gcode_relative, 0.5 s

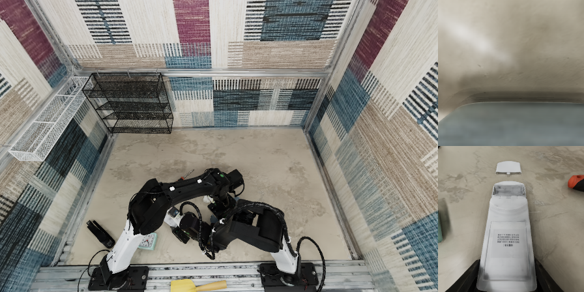R 195 117 15, 47 68 -56, 82 -58 -1, 54. L 211 -83 31, -21 -14 -97, 60 -80 -1, 42. Camera -114 -61 890, 64 0 -77, -2 -100 -1

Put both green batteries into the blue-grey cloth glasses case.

T1 G91 G1 X0.0 Y0.0 Z0.0 A0.0 B0.0 C0.0 S36.3
T2 G91 G1 X-0.2 Y-0.5 Z-0.1 A0.0 B0.0 C0.0 S37.5
